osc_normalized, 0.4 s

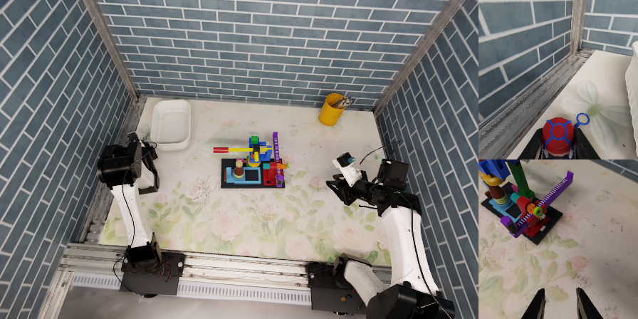R 267 -263 183, 55 49 -67, 66 -75 0, 31. L 453 479 25, 82 52 -24, 53 -85 0, 31. Camera -107 35 911, 51 2 -86, 7 -100 2

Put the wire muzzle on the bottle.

[0.051, 0.068, 0.015, 0.323, 0.100, -0.088, 0.33, -0.116, -0.071, 0.112, -0.014, 0.077, 0.003, 0.57]
